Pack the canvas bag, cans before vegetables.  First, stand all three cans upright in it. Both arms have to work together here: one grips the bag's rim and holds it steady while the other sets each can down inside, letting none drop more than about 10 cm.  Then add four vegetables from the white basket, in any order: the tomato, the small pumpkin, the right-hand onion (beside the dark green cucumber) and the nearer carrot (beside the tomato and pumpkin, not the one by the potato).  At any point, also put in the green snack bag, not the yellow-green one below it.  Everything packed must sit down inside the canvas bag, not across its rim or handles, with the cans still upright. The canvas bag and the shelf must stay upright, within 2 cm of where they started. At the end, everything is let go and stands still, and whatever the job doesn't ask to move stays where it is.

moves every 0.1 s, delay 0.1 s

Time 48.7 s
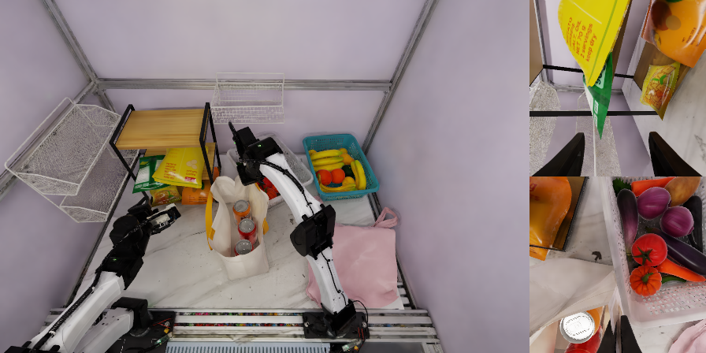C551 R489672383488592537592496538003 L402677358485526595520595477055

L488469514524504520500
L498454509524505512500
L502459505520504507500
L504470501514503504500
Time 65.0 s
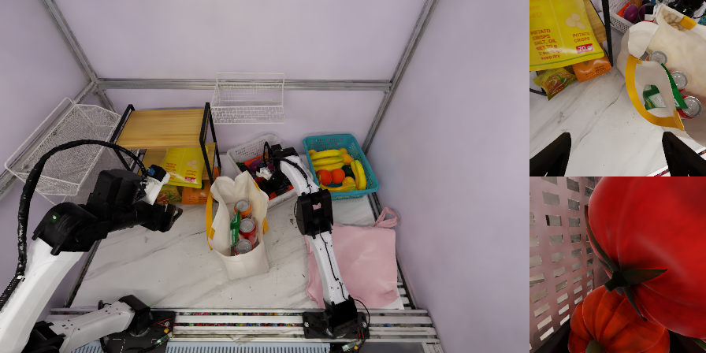C551 R504713390471595492576528558071 L434643335525575561592501462079

R501495502501501500490
R501496502501501500495
R501496502501500500495
R501496503501500500495
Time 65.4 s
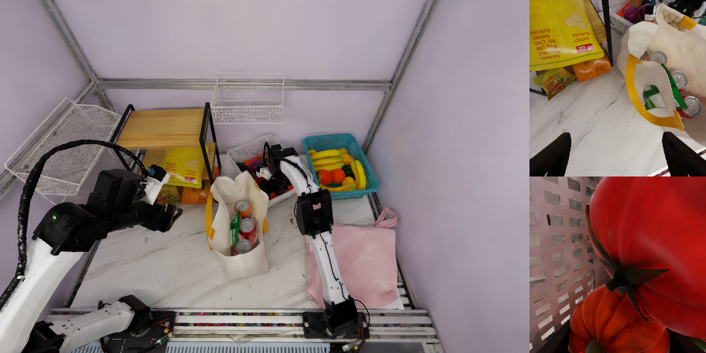C551 R504713390470595492576528558070 L434643335525575561592501462079

R501496503501500500505
R503491503502500500500
R506488501
R508482501502501501500
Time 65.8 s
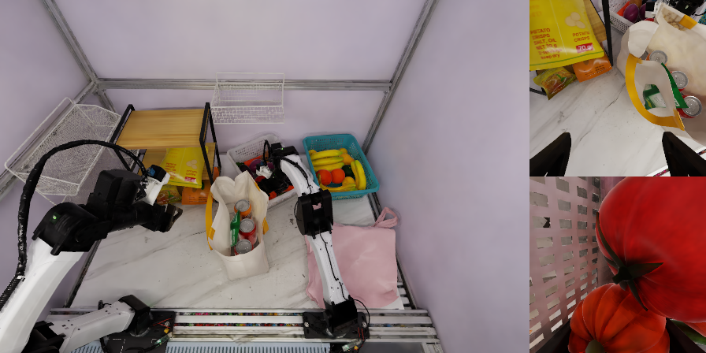C551 R504711390470595493576528558070 L434643334525575561592501462079

R508476502504500501500
R510468502506500501500
R512457502508500502500
R514447503510500503500
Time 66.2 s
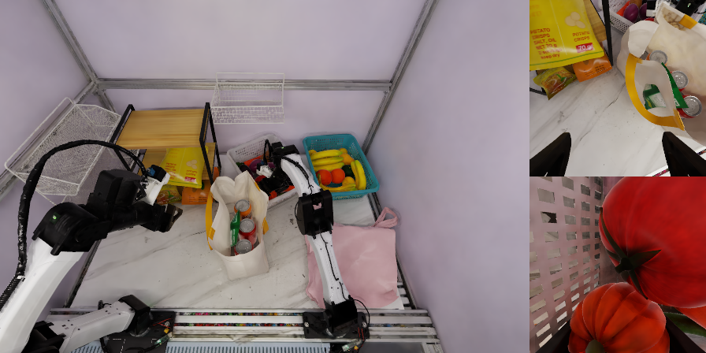C551 R505709390470595493576528558070 L434643334525575561592501462079

R515443502512499503500
R516436496511504501500
R518430490509509499500
R520423480508516498500
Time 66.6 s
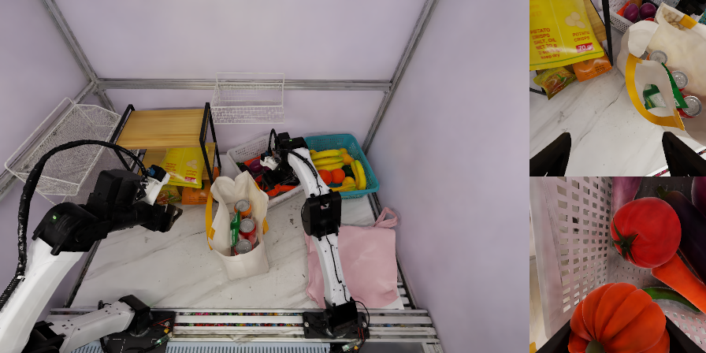C551 R508694390467594502577525559070 L434643334525575561592501462079

R523418475508522496500
R524415472511526497500
R524417470512528498500
R517432467510527499500
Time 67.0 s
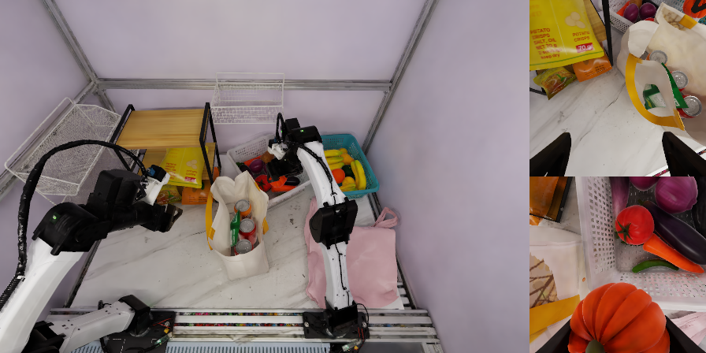C551 R513670383470594516587520546070 L434643334525575561592501462079

R507447465507526500500
R493468458501523500500
R483480454498521500500
R474489447495521501500
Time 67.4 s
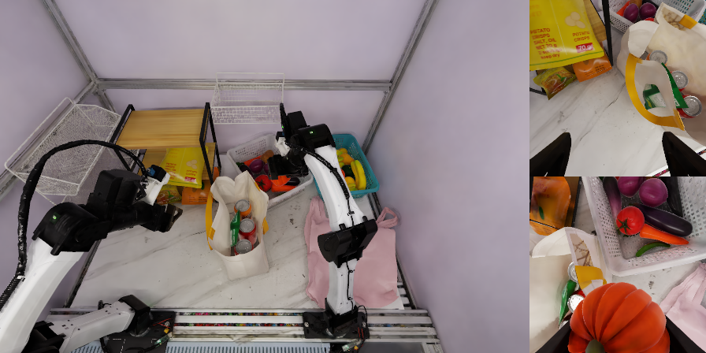C551 R511653369473593526594519528070 L434643334525575561592501462079

R468492443495521502500
R466493440495522503500
R465493441496523504500
R468495446496524504500
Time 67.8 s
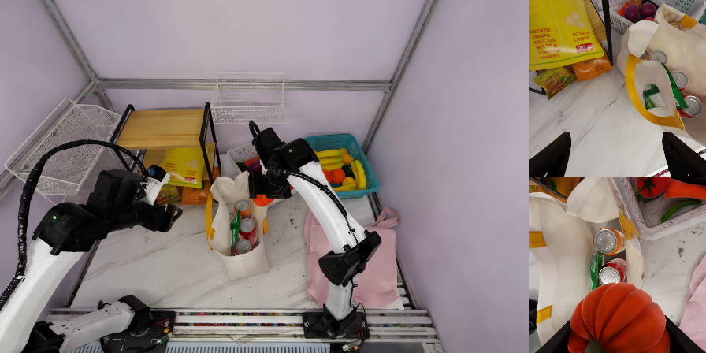C551 R497652348475595520596523514070 L434643334525575561592501462079

R470498451496524504500
R478508465496522500500
R485516475496519497500
R493528488496515492500
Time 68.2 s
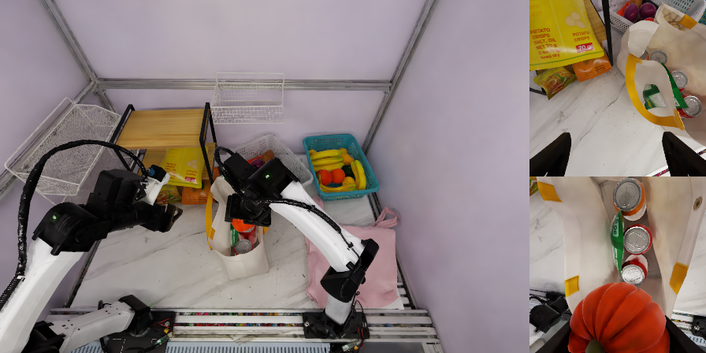C551 R485653329476596515597525499070 L434643334525575561592501462079

R496538496495511488500
R496546501495507485500
R496552503494505483500
R498545504496503485500
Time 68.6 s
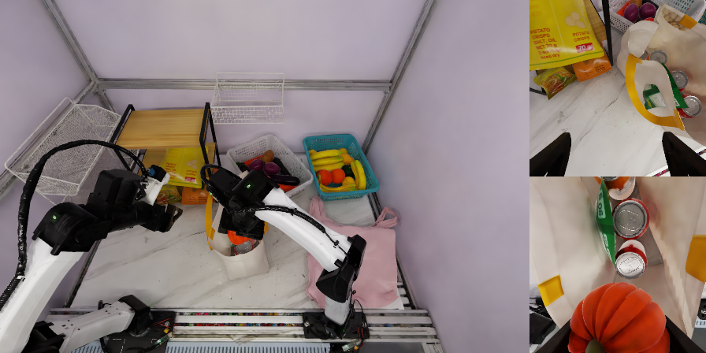C551 R483664324487599507598513489070 L434643334525575561592501462079

R501535506498502488500
R502526507501502491500
R503524508502501493500
R503519508502501494500
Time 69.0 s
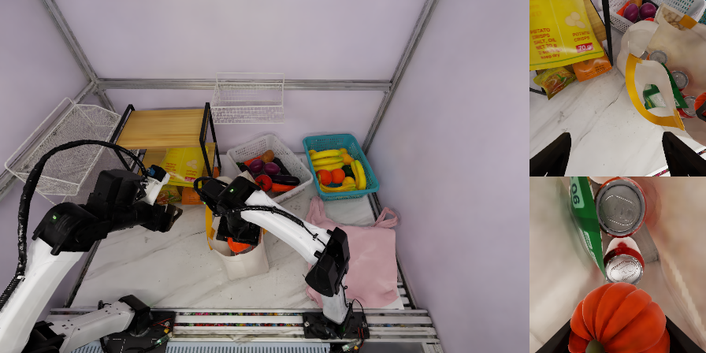C551 R482674323498600500599502487070 L434643334525575561592501462079

R502514507502501495500
R503510506502501495514
R504509505502501496510
R505508504502501496506
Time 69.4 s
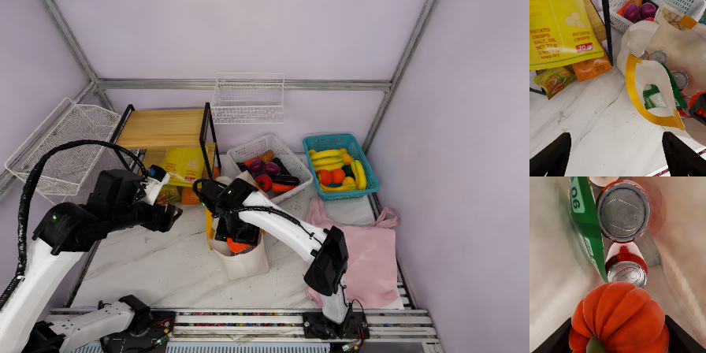C551 R481676324498600501599502487077 L434643334525575561592501462079

R507508503501501495500
R506507502501501495500
R505506501500501496500
R504504500500501497500
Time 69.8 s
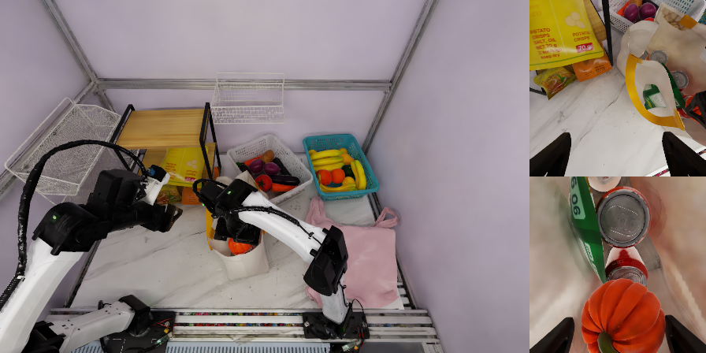C551 R481677325500600503599501487081 L434643334525575561592501462079

R503503499
R502502498
R502501497
R501501497
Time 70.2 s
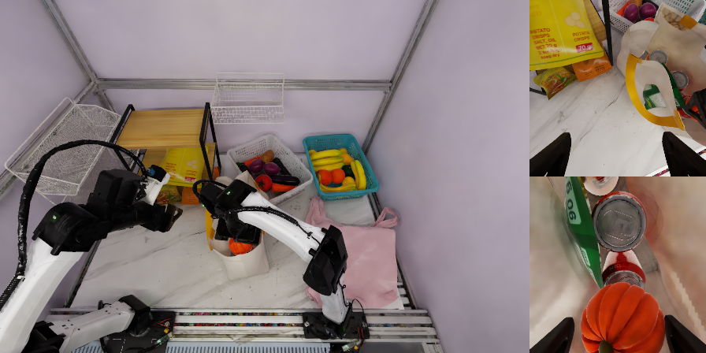C551 R482678326501600504599499486081 L434643334525575561592501462079

R501500497
R501500497
R501500497
R501500497
R501500497
R501500497
R501500498
R501500498
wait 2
R501490499501499502500
R501479499503499505500
R503461502507499510500
R505443505511499516500
